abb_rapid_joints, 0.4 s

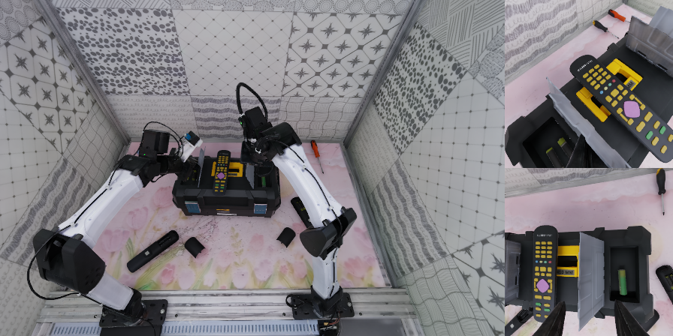R joints 32 114 136 -81 8 34, 398 -84 304, 49 14 -86, -4 -98 -18, 45. L joints -19 94 87 -37 21 21, 416 108 257, 52 -56 -65, -73 -68 1, 0. Camera -86 -51 896, 60 -4 -80, -3 -100 2
T_ROB_R: MoveAbsJ [32.0,113.6,135.8,-81.4,8.5,34.4], vmax, fine, tool0;
T_ROB_R: g_MoveTo 45.0;
T_ROB_L: MoveAbsJ [-18.7,93.8,87.4,-36.7,21.0,20.6], vmax, fine, tool0;
T_ROB_L: g_MoveTo 0.0;

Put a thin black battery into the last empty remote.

T_ROB_R: MoveAbsJ [26.8,109.0,121.9,-69.3,2.1,33.3], vmax, fine, tool0;
T_ROB_R: g_MoveTo 45.9;
T_ROB_L: MoveAbsJ [-21.1,96.5,93.6,-45.3,7.7,9.2], vmax, fine, tool0;
T_ROB_L: g_MoveTo 16.0;
